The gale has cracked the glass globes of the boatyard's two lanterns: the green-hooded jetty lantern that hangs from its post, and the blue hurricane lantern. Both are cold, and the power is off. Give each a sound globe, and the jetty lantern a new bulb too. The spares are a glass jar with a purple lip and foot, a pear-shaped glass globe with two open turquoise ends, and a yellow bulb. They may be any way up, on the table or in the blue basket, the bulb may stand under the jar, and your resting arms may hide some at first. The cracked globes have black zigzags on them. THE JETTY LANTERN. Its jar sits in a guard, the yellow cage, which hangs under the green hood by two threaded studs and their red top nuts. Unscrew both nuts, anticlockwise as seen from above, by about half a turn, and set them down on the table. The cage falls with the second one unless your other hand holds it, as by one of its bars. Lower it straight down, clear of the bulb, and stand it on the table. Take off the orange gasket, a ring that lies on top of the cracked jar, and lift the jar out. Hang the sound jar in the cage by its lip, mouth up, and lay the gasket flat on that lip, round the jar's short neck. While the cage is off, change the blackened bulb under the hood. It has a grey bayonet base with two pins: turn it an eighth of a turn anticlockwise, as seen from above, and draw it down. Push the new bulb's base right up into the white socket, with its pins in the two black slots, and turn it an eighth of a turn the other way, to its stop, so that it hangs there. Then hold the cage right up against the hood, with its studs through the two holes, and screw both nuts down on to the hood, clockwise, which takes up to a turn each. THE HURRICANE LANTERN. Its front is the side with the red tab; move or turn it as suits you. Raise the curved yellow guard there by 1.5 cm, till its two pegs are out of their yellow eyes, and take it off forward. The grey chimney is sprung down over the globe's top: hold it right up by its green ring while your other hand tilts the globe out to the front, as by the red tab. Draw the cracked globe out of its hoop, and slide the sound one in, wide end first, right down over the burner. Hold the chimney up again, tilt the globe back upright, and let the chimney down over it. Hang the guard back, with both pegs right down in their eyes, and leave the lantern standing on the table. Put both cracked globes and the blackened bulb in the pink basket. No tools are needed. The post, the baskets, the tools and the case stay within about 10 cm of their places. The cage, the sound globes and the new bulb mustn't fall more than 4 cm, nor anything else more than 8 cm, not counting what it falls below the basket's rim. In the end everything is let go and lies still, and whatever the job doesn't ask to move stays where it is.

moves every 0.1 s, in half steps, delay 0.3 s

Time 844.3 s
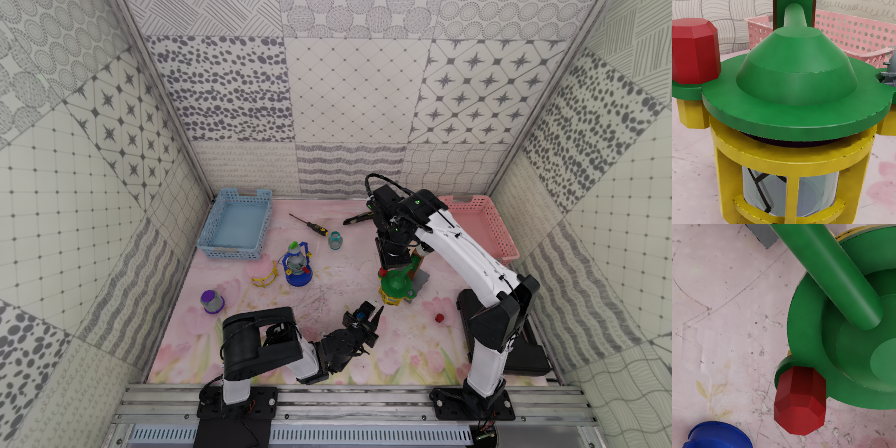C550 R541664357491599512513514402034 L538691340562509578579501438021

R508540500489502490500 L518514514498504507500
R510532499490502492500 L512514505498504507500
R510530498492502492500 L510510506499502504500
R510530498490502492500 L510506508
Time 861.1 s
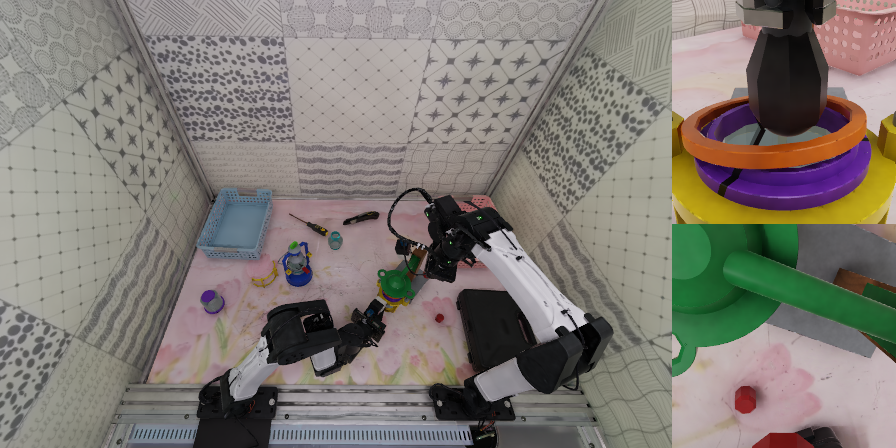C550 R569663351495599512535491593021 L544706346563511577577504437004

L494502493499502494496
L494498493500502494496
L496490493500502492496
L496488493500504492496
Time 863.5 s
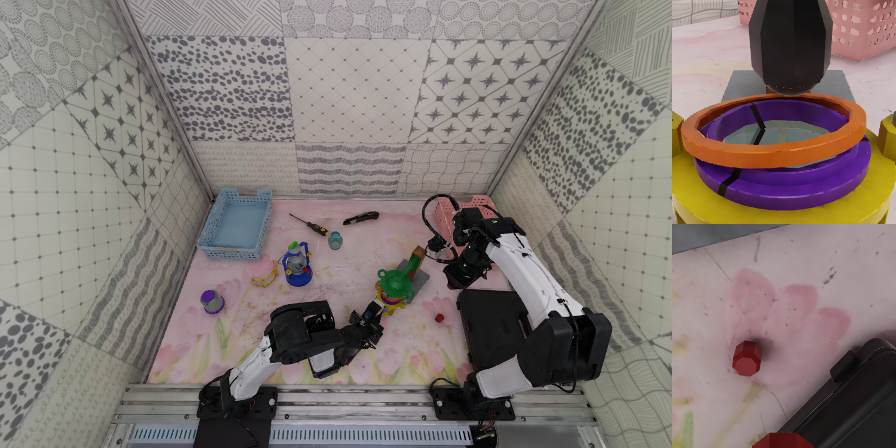C550 R594679349499600497589502546021 L543708345563512576577503436004

R498506490498512500490 L500488502502500493496
R497506488498508500490 L502486500502500493496
R497506486 L502486500502500493496
R497506486 L502486500502500493496
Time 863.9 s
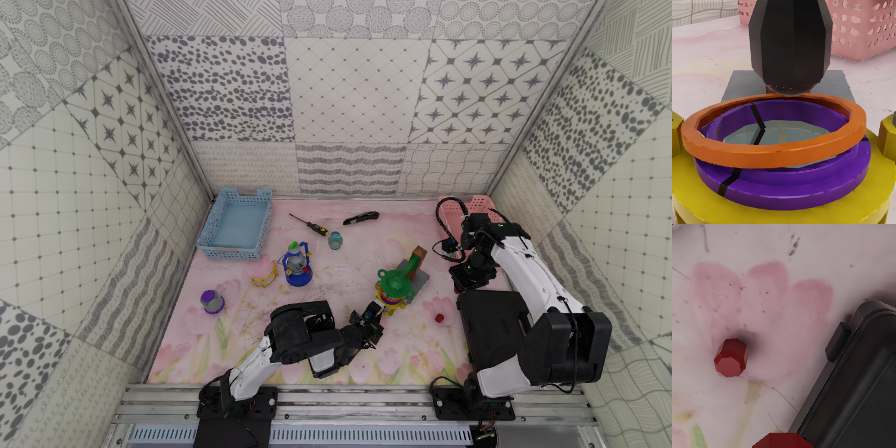C550 R596681349499600497595502532021 L543708345563512576577503436004

R497504488 L500488502502500493496
R498498492 L500486502502500493496
R499496496 L500486500502500493496
R500496498 L500486502502500493496
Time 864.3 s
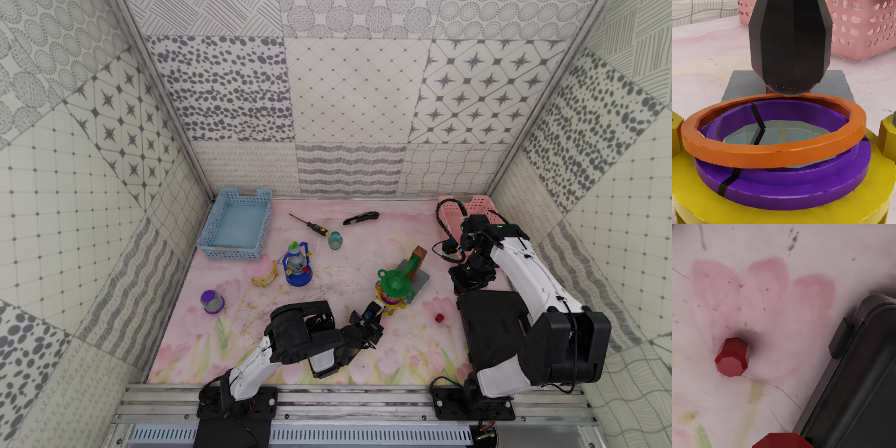C550 R596683348499600495596503529021 L543708345563512576577503436004

L500486502503500495496
L500486502503500495496
L500488502503500495496
L500486502502500493496
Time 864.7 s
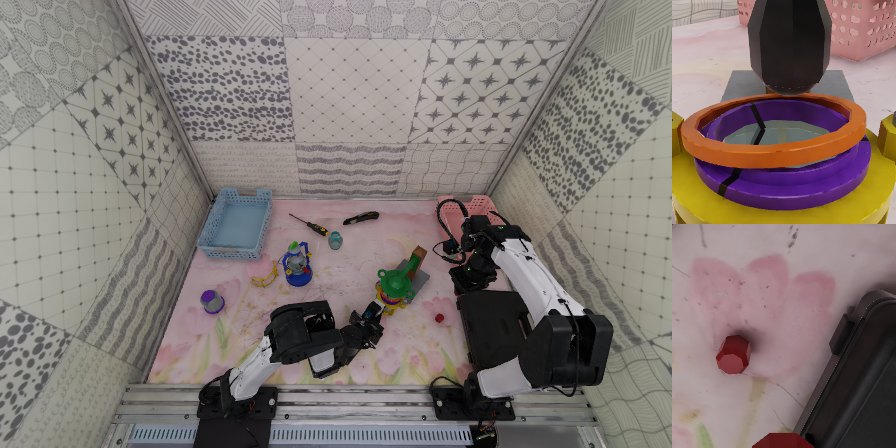C550 R596682348499600496596502529021 L543708345563512576577503436004

R497528511 L497488497499498496496
R494556524 L494488491498496499496
R490578535500498502490 L491488488497494503496
R482586550504498501490 L492490477495494503496
R474586558509498502490 L495492466495494503496
R467582564513500503490 L496498460495494505496
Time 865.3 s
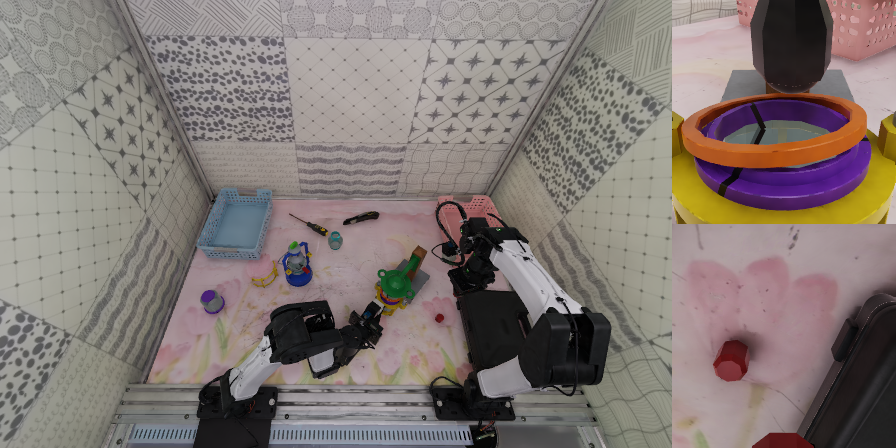C550 R596687348499600495596503529021 L542708345563513576577503436004

R476558553511500503490 L495504472496494507496
R479564540507502502490 L495504464496496507496
R480576528 L498502451496500507496
R483566515 L499502457496500507496
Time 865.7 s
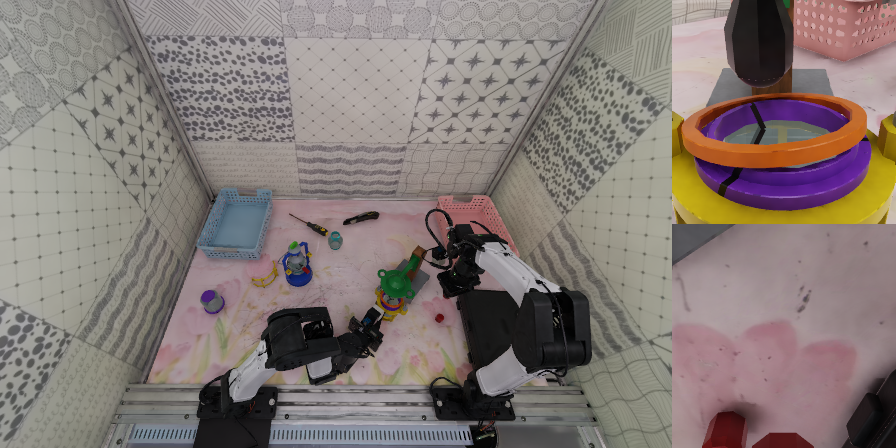C550 R593700354498600497595502530021 L542707338564513576576502435004

R487556507496500501490 L518498450495508505496
R491540506498500500490 L530494449495514505496
R493530506 L554492453497526505496
R494526500 L576490460499536504496
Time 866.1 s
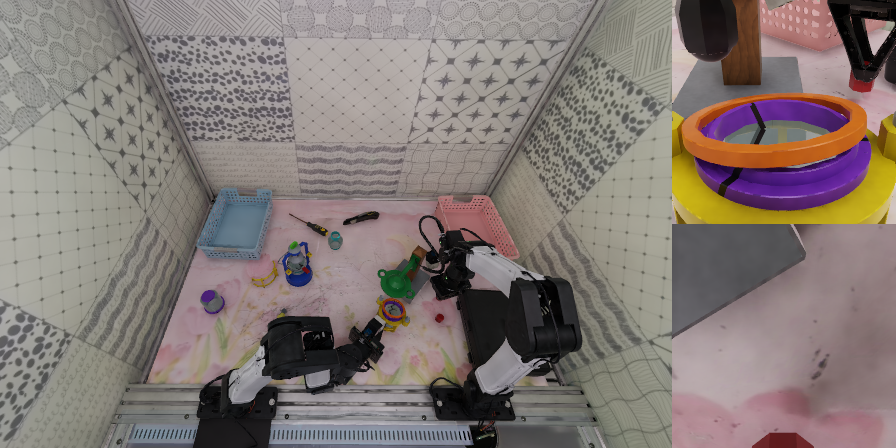C550 R592708355498600497596502529021 L543707331567514573574502432004

R494518501 L574496475500532508496
R494514501 L582500475502538510496
R494514500 L582512475503540514496
R494514500 L573524479503536518496
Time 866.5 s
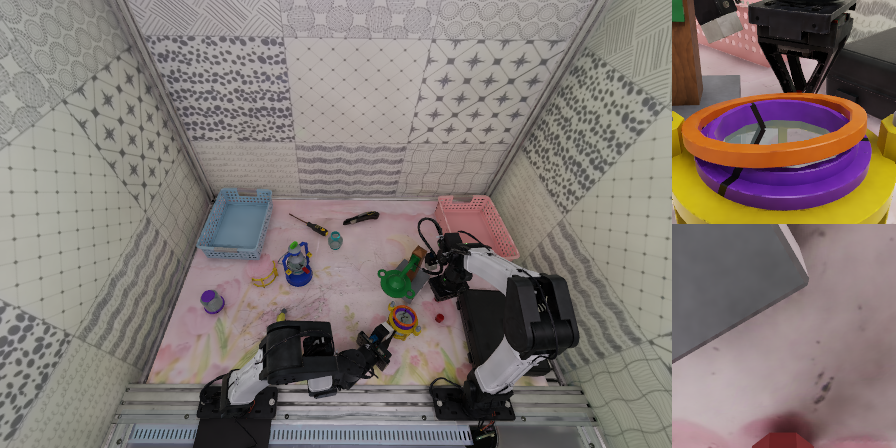C550 R592710356498600497596502529021 L552701325577508563564497423004

R494512500 L575530477504540517496
R496508499 L573540477505542519496
L562548482503536520496
L549566492502530522496
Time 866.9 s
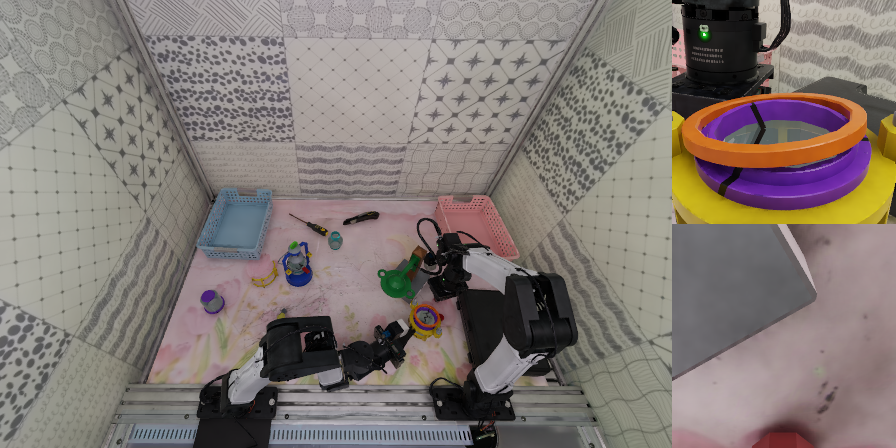C550 R591712356498600496596503529021 L563693323587498549549495413004

L538580496500524523496
L533586502500518523496
L527570501499514521496
L520552499500510516496
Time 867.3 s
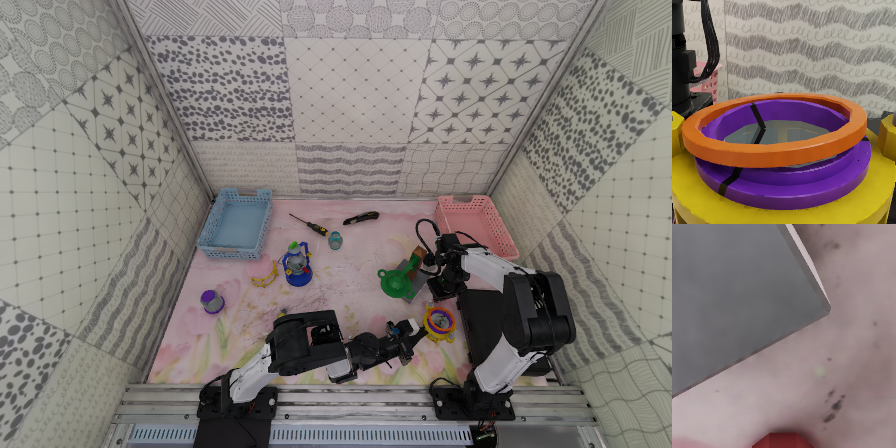C550 R591712356498600496596503529021 L571695322593496536536498407004

L518538497499506513496
L515540500499502513496
L513542501499500513496
L511540503499500513496
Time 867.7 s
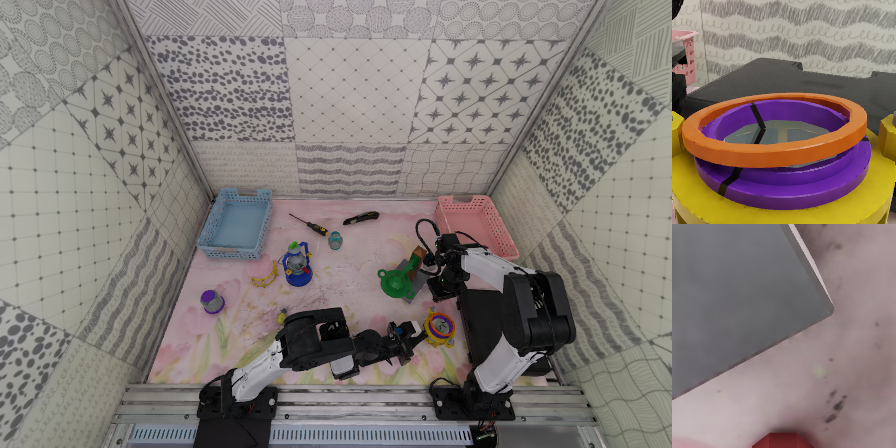C550 R591712356498600496596503529021 L572702323595500530530499405004

L511536503499500511496
L511528503500500508496
L511522503500500508496
L511516503500500506496
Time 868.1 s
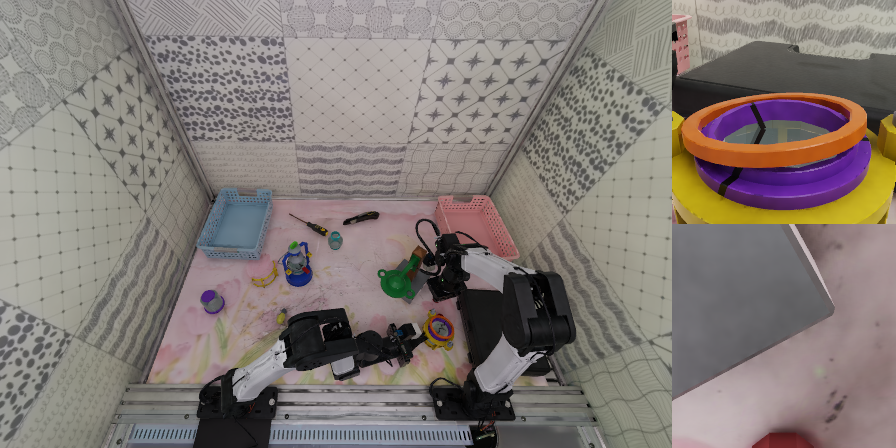C550 R591712356498600496596503529021 L573706322595503530530499405004

L511512503501500506496
L511512503501500506496
L511514503501500506496
L509514504500500506496
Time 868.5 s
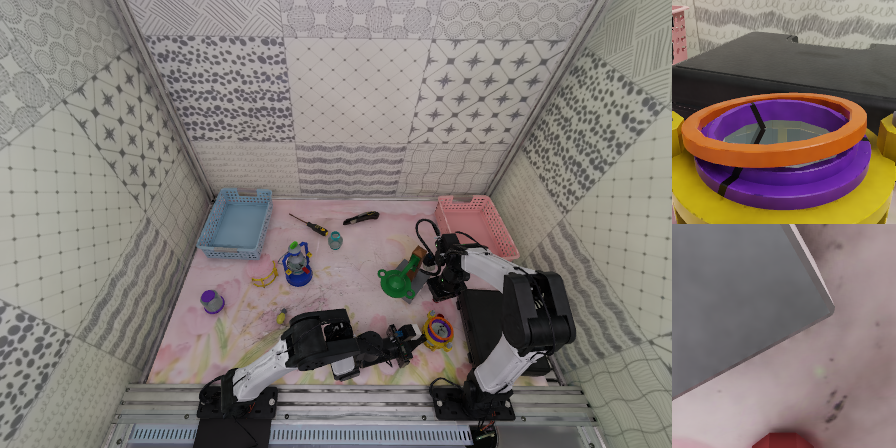C550 R591712356498600496596503529021 L573707322595504530530499405004

L505518503498500509496
L500520502498500509496
L500522500498500509496
L500522500496500509496
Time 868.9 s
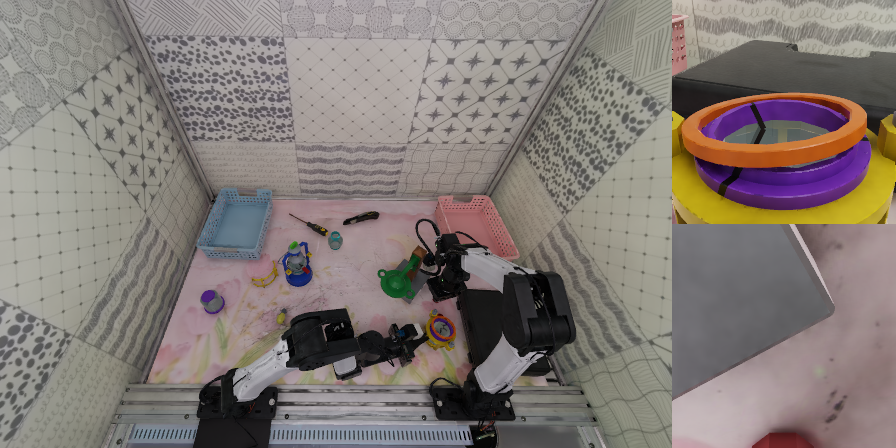C550 R591712356498600496596503529021 L574706323595502530530500404004

L500522500496500509496
L500518500498500509496
L500514500498500507496
L500508500
hold
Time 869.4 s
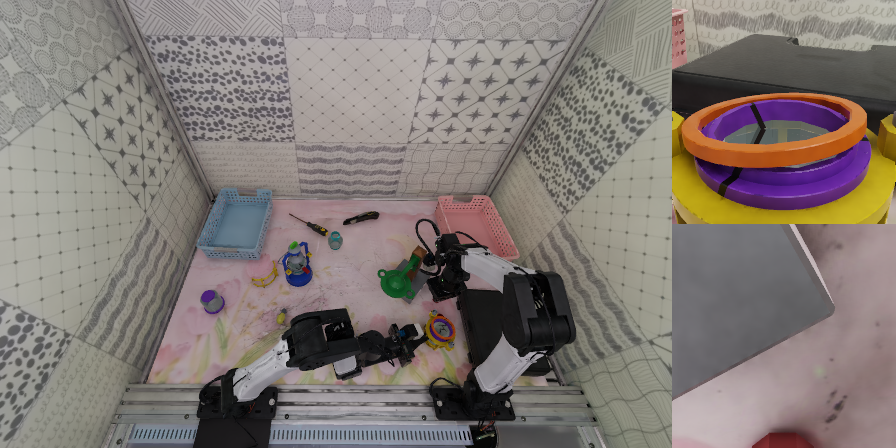C550 R591712356498600496596503529021 L574708323595505530530501404004

hold
hold
R502500500500500500514 L500500500500500500518
R500500500500500500514 L500500500500500500518
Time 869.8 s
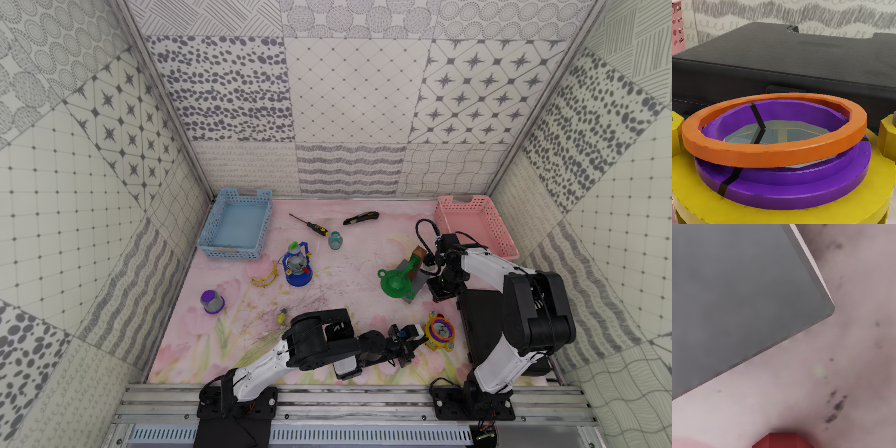C550 R591712356498600496596503529021 L574709323595506530530501404004

R500500500500500500512 L498500500500500500514
L498504499
L496504499
L496504499
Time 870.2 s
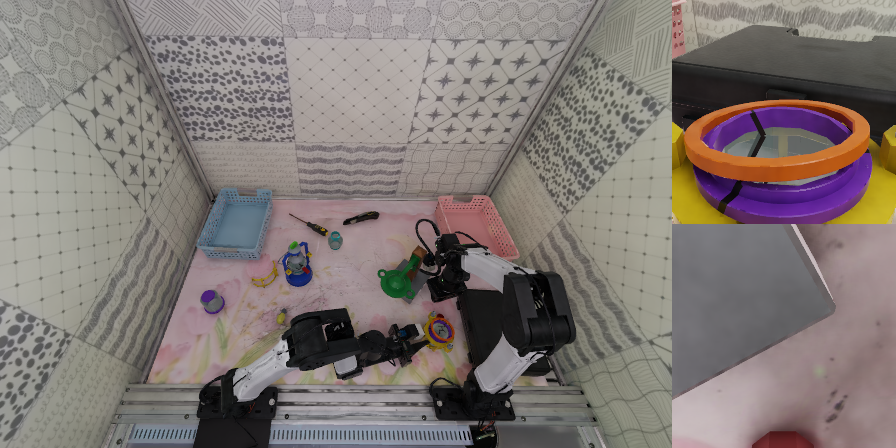C550 R591712356498600496596503529034 L574708323595505530530501404021

L496504499
L498504499
R500474492496500501500 L470514487497502511500
R499450482490500502500 L445524477495506520500
R499436480490502502500 L435524473493506522500
R500414477495512503507 L435500488496508526500
R504404468497524503507 L430490499498508532500
R505414470499526502500 L441492505499508529500
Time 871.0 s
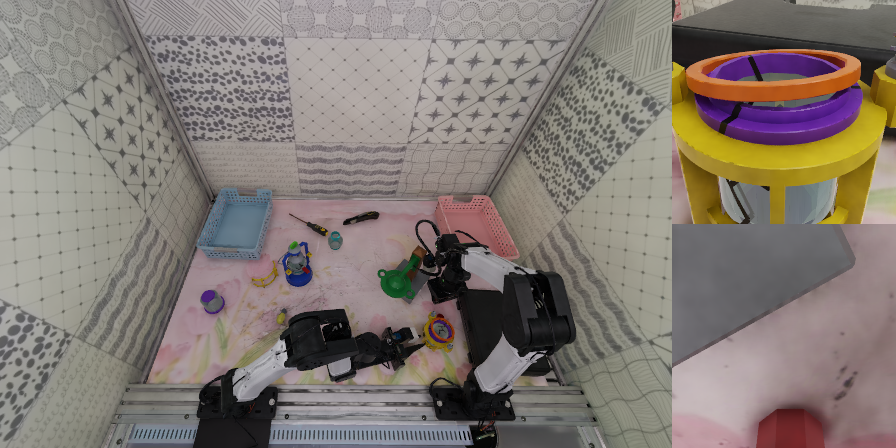C550 R591709354498600491596505529034 L566714320595515528528500404021

R505416462497534503517 L444502506498510533505
R507418453495540503517 L440522501496512542505
R507432463497534503509 L447532495495510538500
R507428461499538502500 L446526497495510538500
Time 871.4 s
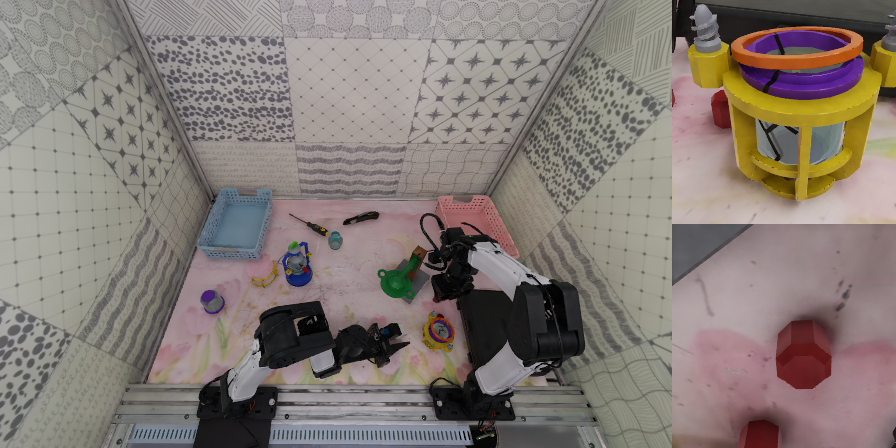C550 R590699350496599489598506520048 L557708322594523526526503403023

R505426455497542503500 L441532496496512540500
R499426449497548503500 L429530497495514547506
R496426445497550505500 L424524501495512547506
R485444448499552504500 L422528495494514549507
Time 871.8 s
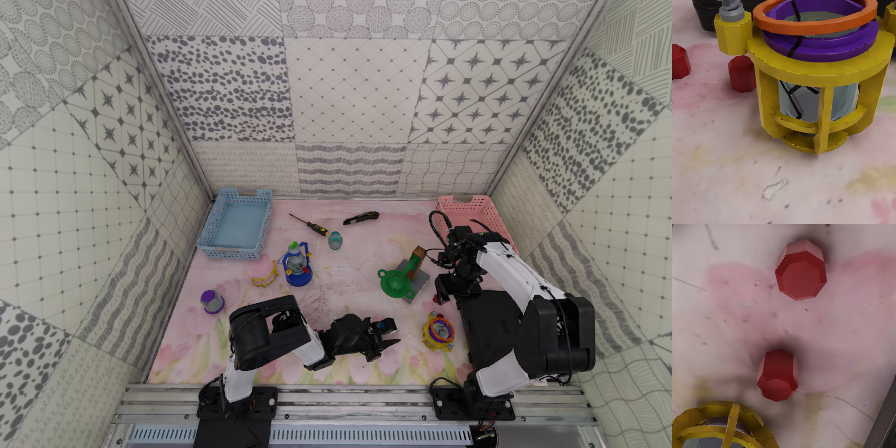C550 R591691343493599486600508503057 L549709323590538523522506403025

R475462451500552506500 L421534491492516551500
R469486442497554503523 L419534492492516551505
R464506424490554501523 L420524496494514551500
R475506442492540500512 L417516498494514551505
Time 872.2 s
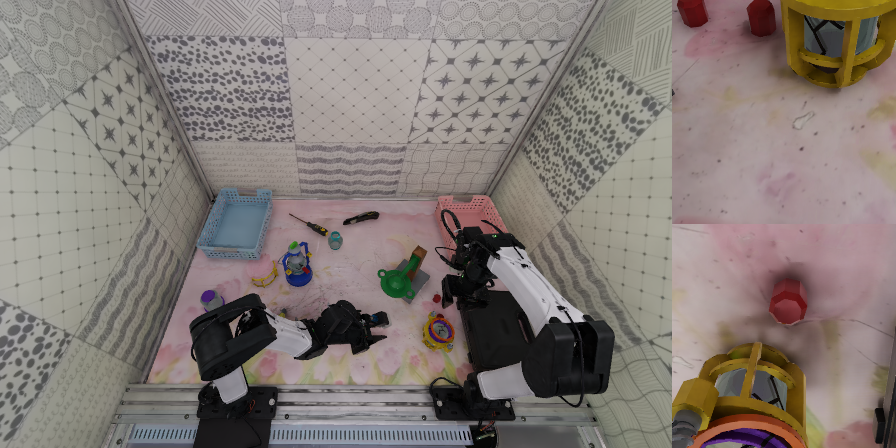C550 R590683336488598487597509479057 L538708326582554520518510402034

R488498470496528499500 L414514501495514553500
R499492494502516500500 L407514501495514555505
R500492498502508500500 L400516497494516559500
R500492498 L391514495493516562506
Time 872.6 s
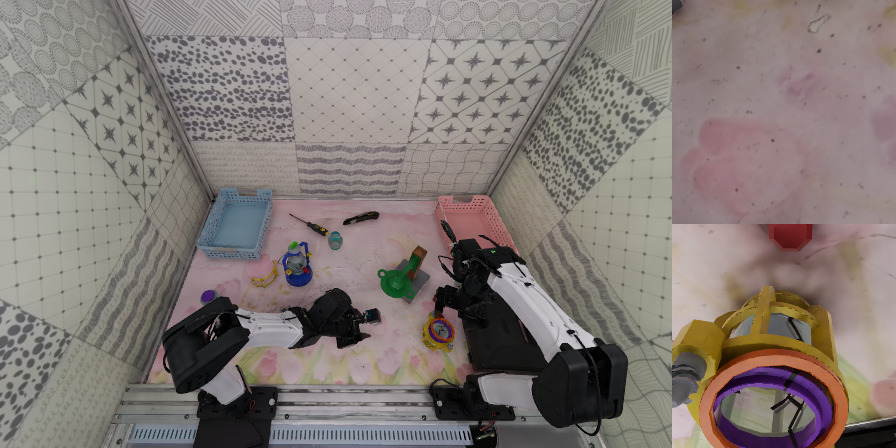C550 R585685326485598485591508460079 L527709330570570517512513402039

R501492498 L386510496493518564500
R501492498 L382506497493518564506
R501494498 L381502495494518566500
R501496498 L381500495494520566506
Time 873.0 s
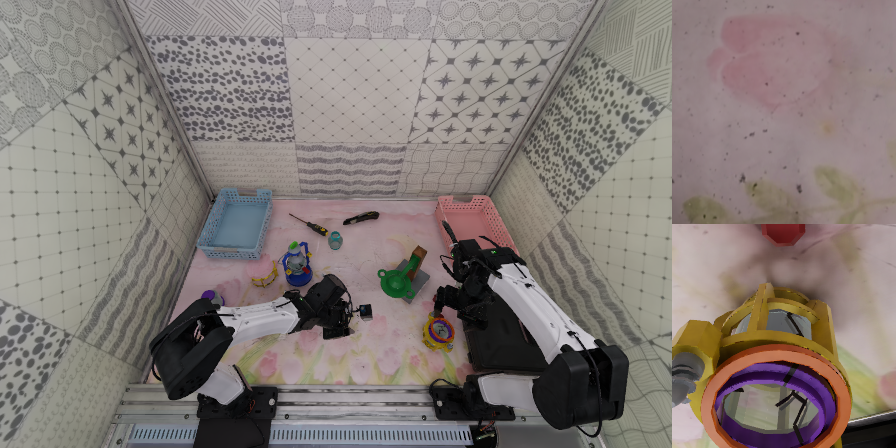C550 R585685326485598485590508457079 L514709333552585514504514401046

L381500495494520566505
L379502496492518566506
L377506496489518569500
L377504496489518569506
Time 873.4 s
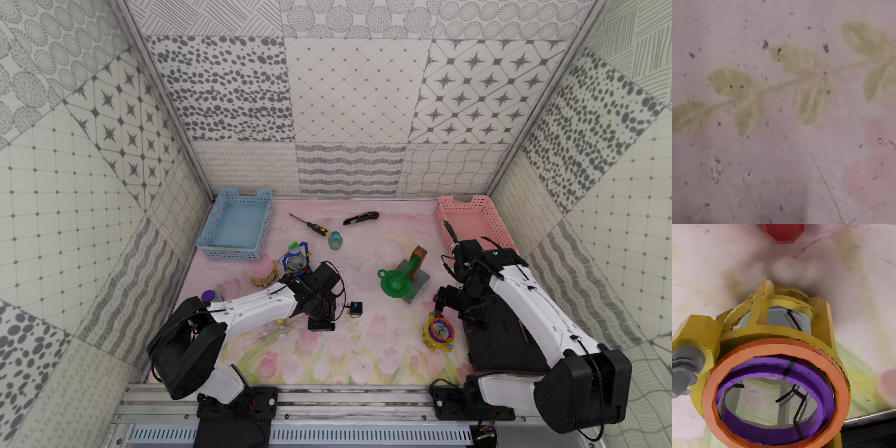C550 R585684326485598486590508457079 L500707337530595513494515401053

L382500497490518565505
L406498489491514552500
L417494490489512546500
L425492490490512544500
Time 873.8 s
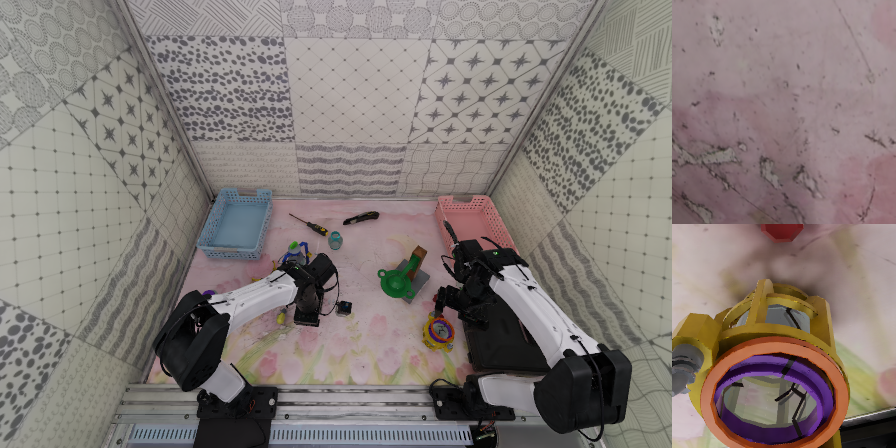C550 R585684326485598486590508457079 L486707340504599511484512402060

L428492494490510542500
L434492492491510537500
L442494490490508534507
L448494489489506530507
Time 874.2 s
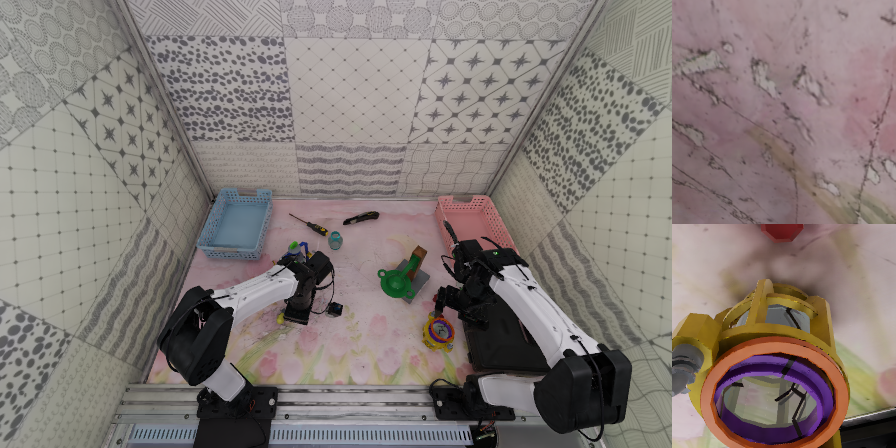C550 R585684326485598486590508457079 L477706342488599512478509403060

L454494489488506528505
L456492489488506526500
L458492488489506523500
L458492488489506523500
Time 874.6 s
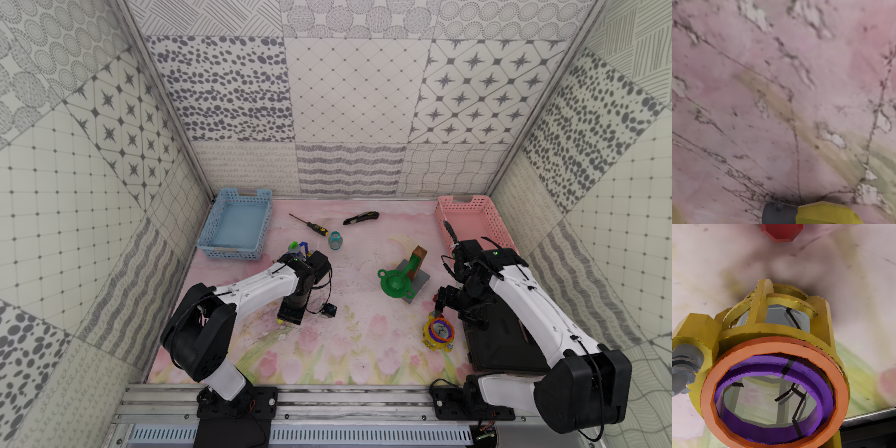C550 R585684326485598486590508457079 L472706344480597512475507403067

L464492487489504521500
L469494483488504519500
L475492482487502516500
L477492481487502514500
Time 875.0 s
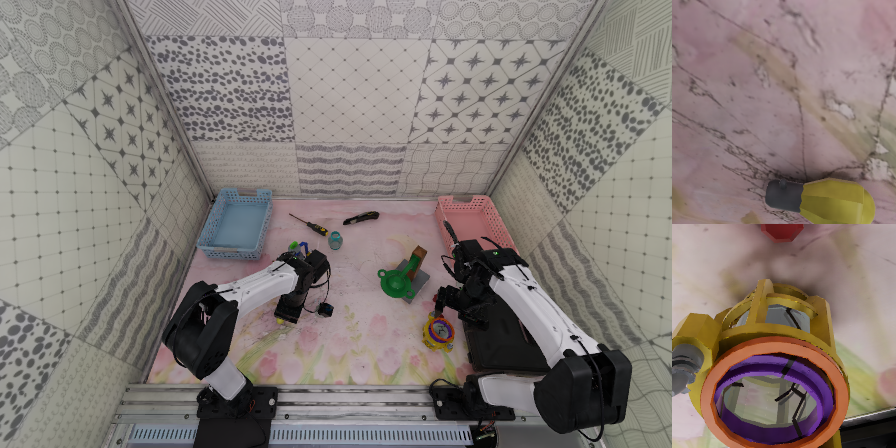C550 R585684326485598486590508457079 L469706345475596512473505404067

L479492481489502513500
L479494481489502513500
L481494480488502511500
L483496484490502509500
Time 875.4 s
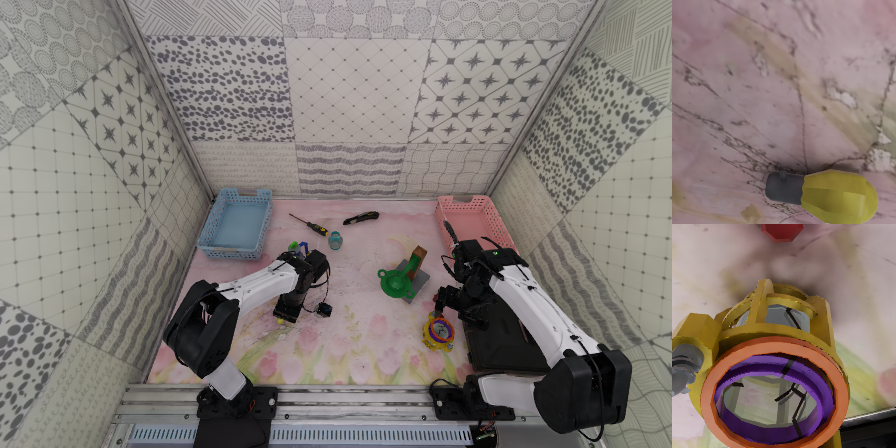C550 R585684326485598486590508457079 L469705345473596512473504404067

L488496486493500506500
L492498492
L497500495
hold
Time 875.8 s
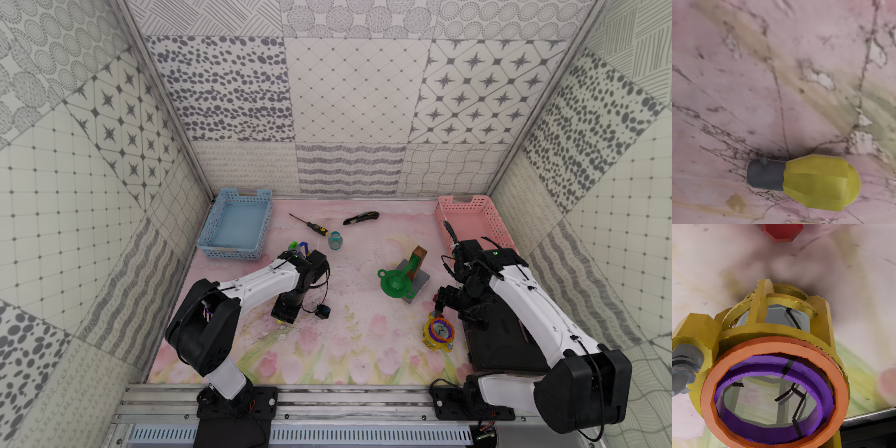C550 R585684326485598486590508457079 L467705343469595509472499404067

hold
hold
R492520508505502503500 L500522508504500499500
R485542514510502506500 L500542515507498496500
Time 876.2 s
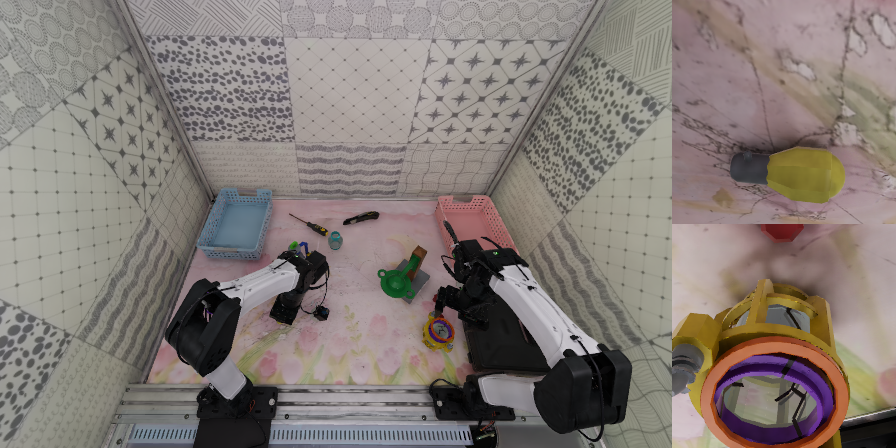C550 R585684326485598486590508457079 L466705342468595507472498404067

R484556510507502504500 L495558512505498497500
R484562504 L491562506
R485552500500502502500 L490552502502500500500
R488546495499502502500 L492542500500502500500
R490532494 L494528500
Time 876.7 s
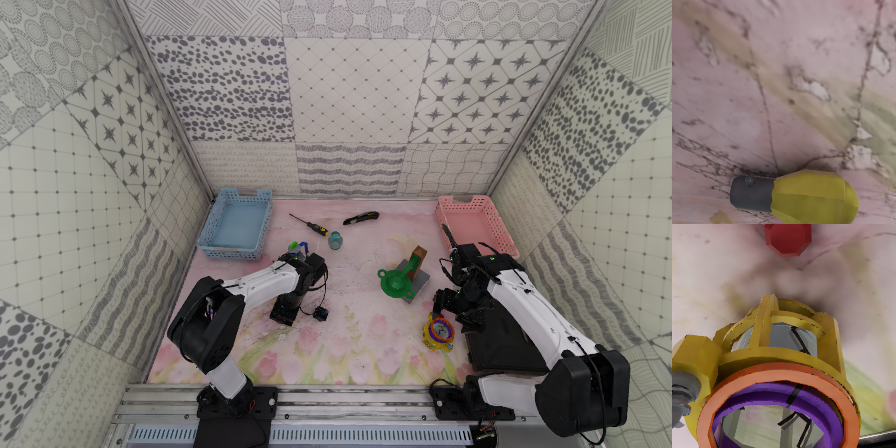C550 R585690326484598489590510458079 L465711343468595507473498404067

R493522496 L496518501
R493514498 L498512500
R493512498 L500510498
R495512495496502501495 L499510496500502500495
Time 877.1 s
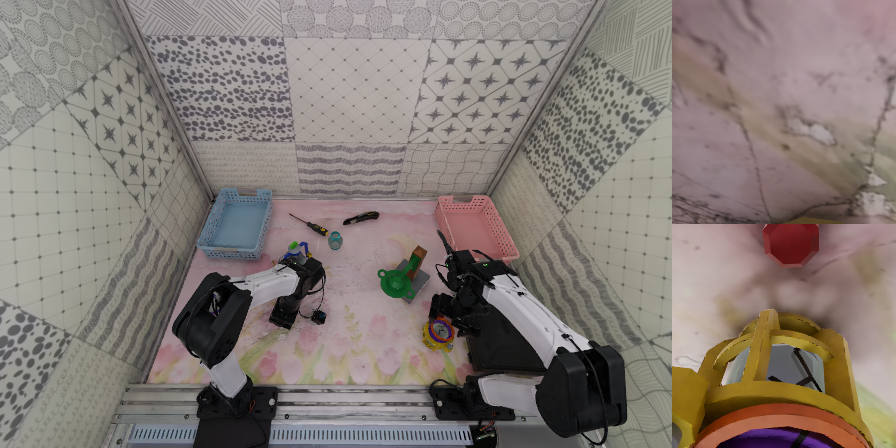C550 R584694326484598489590510458079 L463715343468594507473498404067

R495510495496502501495 L497510497500502500495
R497508495496502501490 L499508496500502500490
R497506497498502500490 L500504500500502500490
R500504498498500500490 L500502502500500500490
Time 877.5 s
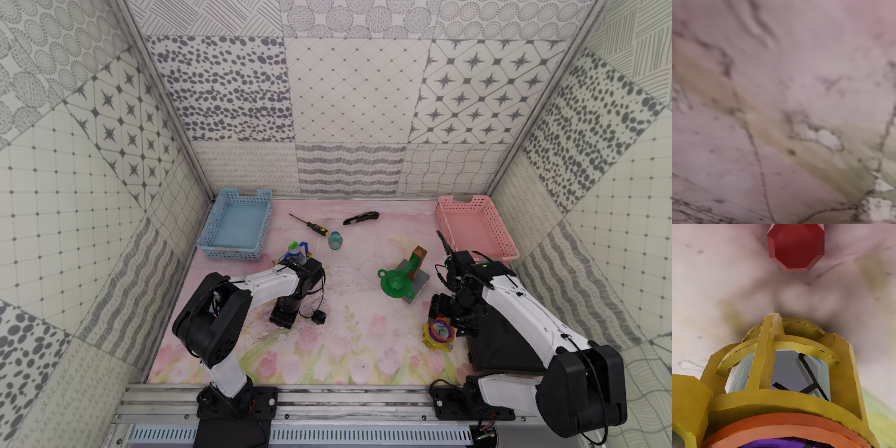C550 R583695326484598489590510457075 L463716343468594507473498404063

R500502500498500500490 L500500500500500500490
R500502500498500500495 L500500500500500500490
R500502500498500500495 L500500500500500500490
R500502500498500500495 L500500500500500500495
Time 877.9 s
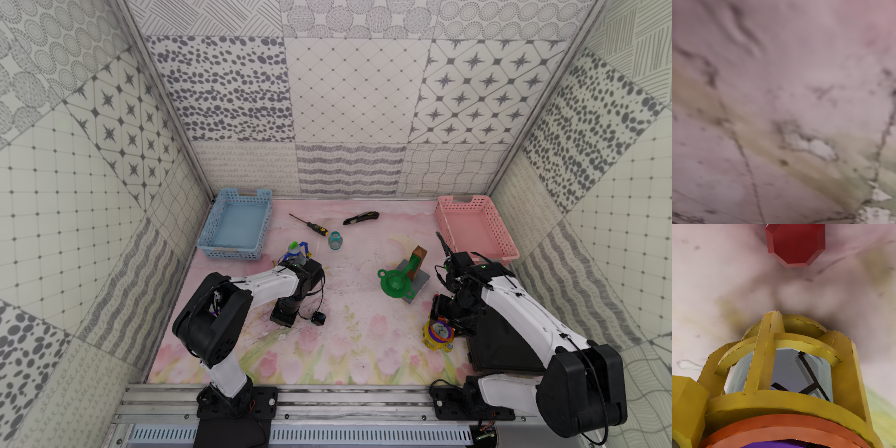C550 R583695325483598488589510456066 L463716343468594507472498404052

R500502500498500500505 L500500500500500500495
L500500500500500500495
L500500500500500500505
hold
